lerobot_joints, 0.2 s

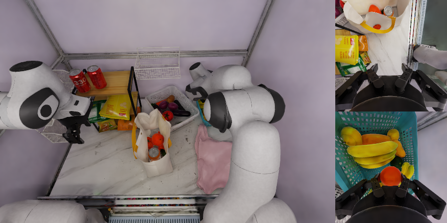R joints 3 37 -2 -94 -34 122 -15, 670 -387 111, -4 -48 -87, -14 -86 49, 60. L joints -2 -47 -3 -153 -2 106 43, 304 277 339, 0 0 -100, -100 1 0, 76. Camera -33 -81 881, 63 1 -77, -1 -100 -2
{"right_j1.pos": 2.5, "right_j2.pos": 36.5, "right_j3.pos": -1.6, "right_j4.pos": -94.2, "right_j5.pos": -33.7, "right_j6.pos": 122.2, "right_j7.pos": -14.5, "right_grip.pos": 71, "left_j1.pos": -1.6, "left_j2.pos": -46.8, "left_j3.pos": -2.8, "left_j4.pos": -153.0, "left_j5.pos": -2.2, "left_j6.pos": 106.1, "left_j7.pos": 42.6, "left_grip.pos": 90}

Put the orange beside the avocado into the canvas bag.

{"right_j1.pos": 3.2, "right_j2.pos": 28.5, "right_j3.pos": -0.1, "right_j4.pos": -95.6, "right_j5.pos": -27.1, "right_j6.pos": 113.6, "right_j7.pos": -10.9, "right_grip.pos": 24, "left_j1.pos": -1.6, "left_j2.pos": -46.8, "left_j3.pos": -2.8, "left_j4.pos": -153.0, "left_j5.pos": -2.2, "left_j6.pos": 106.1, "left_j7.pos": 42.6, "left_grip.pos": 90}
